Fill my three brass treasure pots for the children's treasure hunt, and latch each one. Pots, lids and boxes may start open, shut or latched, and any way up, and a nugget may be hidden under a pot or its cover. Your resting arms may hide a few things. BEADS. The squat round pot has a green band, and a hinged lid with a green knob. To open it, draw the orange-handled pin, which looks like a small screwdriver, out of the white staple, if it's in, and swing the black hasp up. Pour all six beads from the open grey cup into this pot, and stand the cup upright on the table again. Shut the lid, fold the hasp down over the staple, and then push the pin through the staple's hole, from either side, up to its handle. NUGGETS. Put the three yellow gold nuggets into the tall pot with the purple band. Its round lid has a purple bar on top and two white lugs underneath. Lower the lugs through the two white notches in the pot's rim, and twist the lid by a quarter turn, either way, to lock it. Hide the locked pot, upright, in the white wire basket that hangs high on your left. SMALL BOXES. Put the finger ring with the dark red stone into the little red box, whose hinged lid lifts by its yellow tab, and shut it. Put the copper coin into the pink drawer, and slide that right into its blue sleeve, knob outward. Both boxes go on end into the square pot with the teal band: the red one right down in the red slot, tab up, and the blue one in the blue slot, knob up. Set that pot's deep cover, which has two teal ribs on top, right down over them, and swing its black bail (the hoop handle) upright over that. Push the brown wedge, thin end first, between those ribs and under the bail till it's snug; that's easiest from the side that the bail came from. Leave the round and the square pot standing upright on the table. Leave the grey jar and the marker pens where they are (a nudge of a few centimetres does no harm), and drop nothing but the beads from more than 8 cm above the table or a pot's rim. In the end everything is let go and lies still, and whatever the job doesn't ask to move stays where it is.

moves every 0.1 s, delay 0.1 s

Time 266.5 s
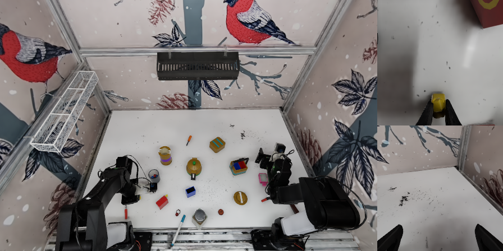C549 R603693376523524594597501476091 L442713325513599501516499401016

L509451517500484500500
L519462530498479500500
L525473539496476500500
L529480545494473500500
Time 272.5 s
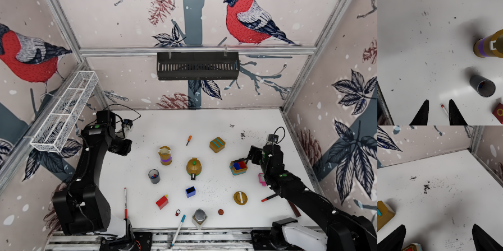C549 R585682372515550585597509478079 L428673363507593535597502476025

R479504488486503501478 L479495502505494497500
R488508488487504499467 L499501507503501497500
R490508488488505499478 L503503507502502497500
R491508486488507498467 L502503507502502498500
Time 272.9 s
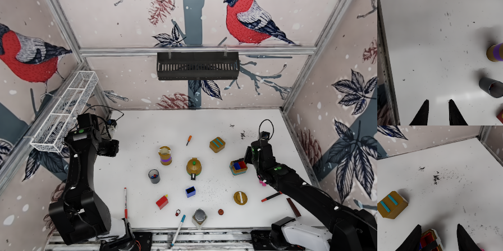C549 R576682370513560579597508478037 L420670361504592540599501487025

R491509483488508498478 L501502507
R470509487487504496479 L500502506
R451508491488499494490 L499502504
R460504494491498495500 L500503503
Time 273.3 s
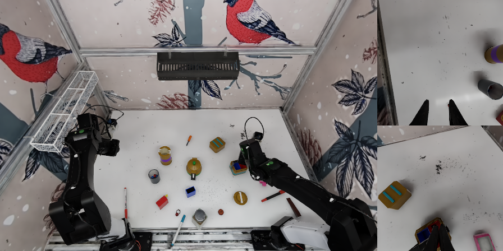C549 R568683367514568572597505476000 L420670362506591542599500486025

R485503494495501496500 L500504501
R509500494497505496500 L500503500
R511499496498505496500 L499502500
R509498497499504497500
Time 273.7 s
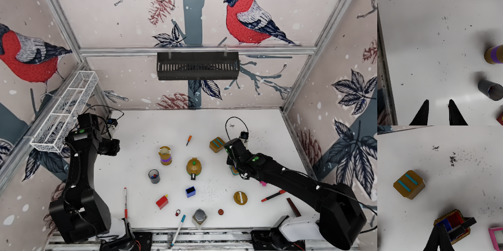C549 R558685366513571569598502480000 L420671363506591542599500485025

R508497498500503497500
R506498499500502497500
R504498499
R502498500
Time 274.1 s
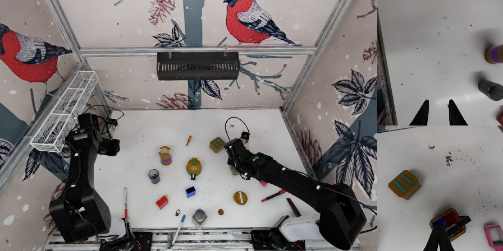C549 R560685365516571568597499477000 L420671363506591541599500485025

hold
hold
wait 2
R498507510501499502500
R497514520503499503500
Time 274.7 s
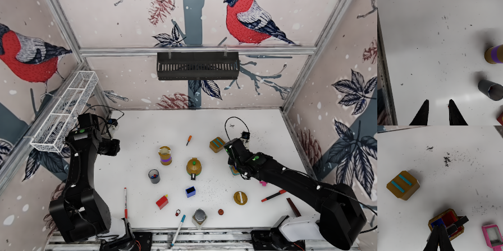C549 R561684365518571568597499476000 L420671363506591541599500485025

R502524519500500502500
R504533511497500500500
R505528492496498499500
R505519478497497500500
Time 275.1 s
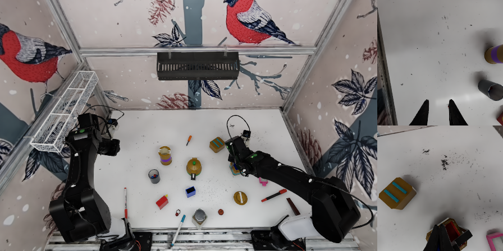C549 R563689370520570568596499472000 L420671363506591541599500485025

R504510470499497501500
R504504467500497502500
R504507466500498502500
R506513466
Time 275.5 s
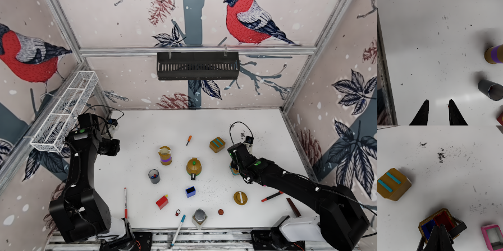C549 R565690363518570569596501474000 L420671363506591541599500485025

R508521467499500500500
R507525469
R508530470498499499500
R508532472497498498500
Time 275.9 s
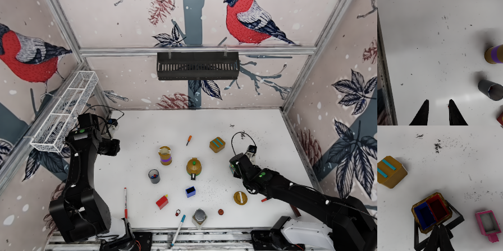C549 R567694354518570569597501474000 L420671363506591541599500485025

R506524481
R502515489
R499506496
R499505497
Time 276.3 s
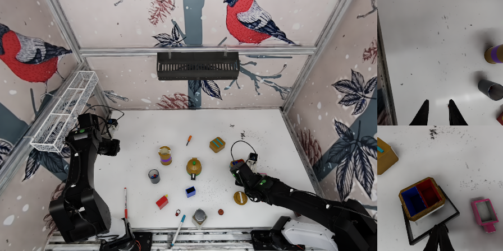C549 R569700349518572567597499475000 L420671363506591541599500485025

R500506497
R500506496
R500505496
R500503497
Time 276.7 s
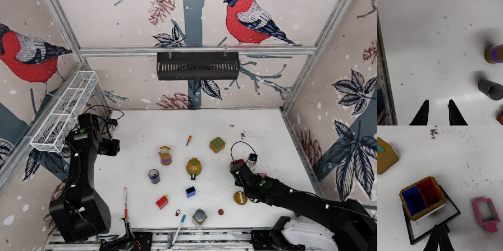C549 R569701349518571568597499476000 L420671363506591541599500485025

hold
hold
hold
R499490496492489497500 L519504499501488500500
R498479491485479494500 L538509499501477500500
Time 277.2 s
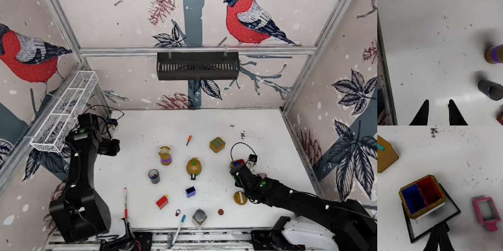C549 R569701348517571568597499476000 L420671363506591541599500486025

R514468491482474496500 L560514495502475499500
R530463493482473499500 L565515493503474499500
R543469489481472499500 L561515493503474499500
R539475484480469499500 L560517493503474499500
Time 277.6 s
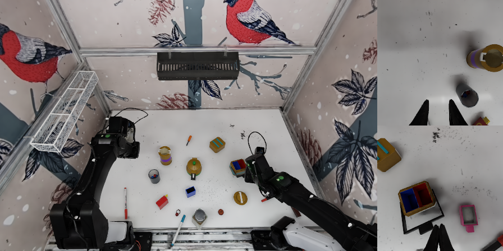C549 R578690349510578562599497488000 L443675361502592540600499498025

R533476482479465500500 L560516492502475500509
R530475481479463502500 L560517491501475501509
R542466493484471504500 L560515492500475502523
R552458506488479505500 L560508494501476502518
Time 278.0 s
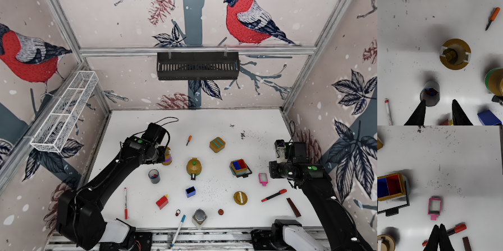C549 R598681347504588548600494503000 L467680358496592539599499511037

R532469507494484506500 L563499498504477500530
R505483502497484506500 L565498499505478500521
R482497494498485507500 L568509501505481498527
R483498495499489506500 L569520503506484497517
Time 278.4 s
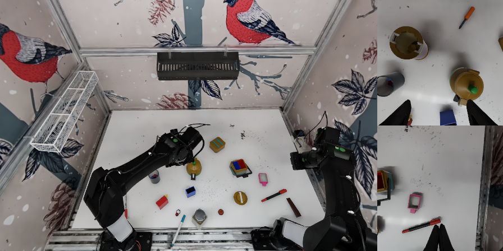C549 R612672349500591541599495511000 L494681358493591540597496524074

R487496498500492506500 L544544497502487502513
R489495500501494505500 L522560493499490506505
R491495500501496505500 L503546495499492507500
R494495502501498503500 L494528498501494505500
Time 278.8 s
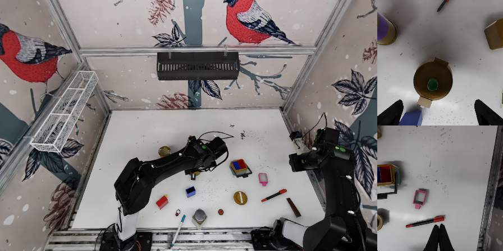C549 R609672348495592540598498517000 L511693356490592538595497532090

R497497502 L492511500502496504500
R499499501 L492505499502498503500
L491505498501498504500
L490505498501499505500
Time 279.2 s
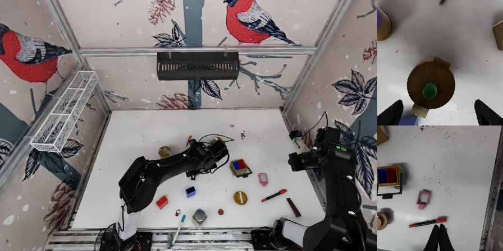C549 R608671348492591541598500519000 L511697357488592538594497535090

L491504497501499504500
L494503497501500503500
L497501498
L499498500
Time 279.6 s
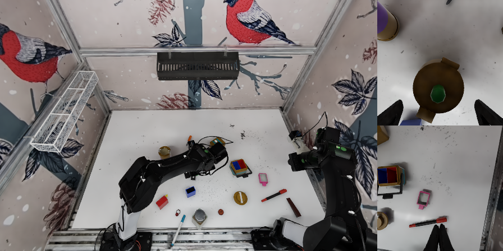C549 R608671348492591541598500519000 L509699356485591539593500536090

L500497501
L500497501
L500497500
L500497500
L500497500
L500497500
L500498500
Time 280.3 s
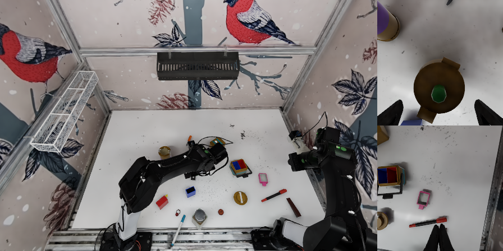C549 R608671348492591541598500519000 L509698356484591539593501536090

hold
hold
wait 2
L501515508500501499500
L502530517501502498500
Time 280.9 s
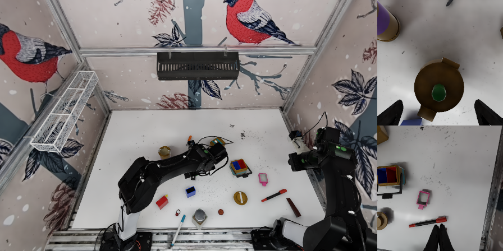C549 R608671348492591540598500519000 L509698356485591540593500536090

L498538517500502500500
L494541516498500501500
L496533510497500502500
L499523505497501502500
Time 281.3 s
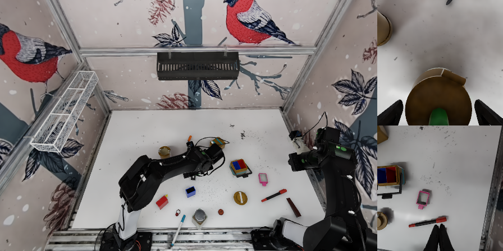C549 R608671348492591540598500519000 L508705360486590541593499536090

L502515502
L502513501
L501513501
L500513500497500501500
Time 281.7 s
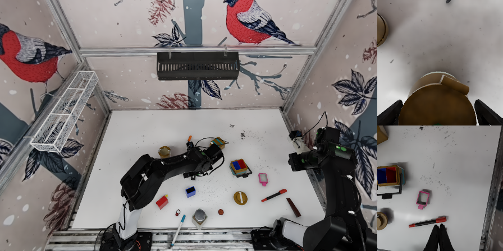C549 R608671348492591540598500519000 L508707361486590541594499535090

L500511500497500501494
L500507500498500500494
L501503501499500500488
L501500501500500499488
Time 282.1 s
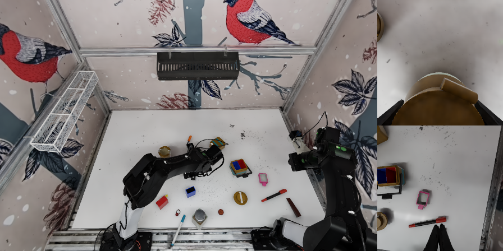C549 R608671349493591541598500519000 L507710360484591539594501535083

L501500500500500499490
L501499500500500500494
L501500500500500500494
L501499500500500500494
